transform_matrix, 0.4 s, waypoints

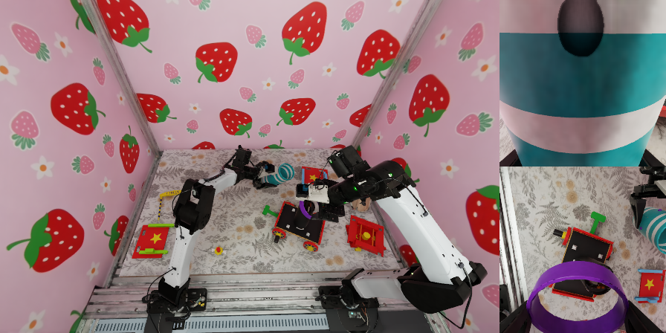R 204 -155 301, 24 36 -90, 97 -10 22, 81. L 449 -68 134, 7 -92 -38, -93 8 -36, 73. Camera -132 66 863, 67 -2 -74, -2 -100 1
right matrix: 0.014 0.970 0.245 0.204 0.926 -0.105 0.362 -0.155 0.377 0.221 -0.899 0.301; gripper: 0.081
left matrix: -0.357 -0.931 0.070 0.449 -0.379 0.076 -0.922 -0.068 0.854 -0.356 -0.380 0.134; gripper: 0.073

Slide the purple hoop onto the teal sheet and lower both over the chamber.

right matrix: 0.361 0.898 0.252 0.227 0.794 -0.437 0.422 -0.155 0.490 0.048 -0.871 0.307; gripper: 0.070
left matrix: -0.387 -0.922 0.025 0.446 -0.413 0.149 -0.898 -0.099 0.824 -0.358 -0.439 0.123; gripper: 0.068
